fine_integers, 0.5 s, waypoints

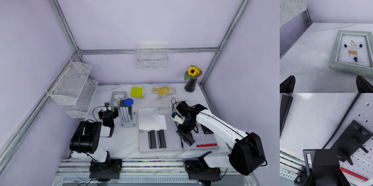R 188 -208 120, -4 -1 -100, 59 -81 -1, 29. L 375 347 95, 89 32 -33, 29 -95 -12, 95. Camera -117 64 879, 65 3 -76, 2 -100 -3
18754,-20770,11996,-29856,-9731,734,2891,37512,34701,9519,-23522,-2558,-16252,9480

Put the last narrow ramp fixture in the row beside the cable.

20238,-15076,12375,-31378,-2198,112,1880,37519,34702,9539,-23516,-2559,-16261,9480
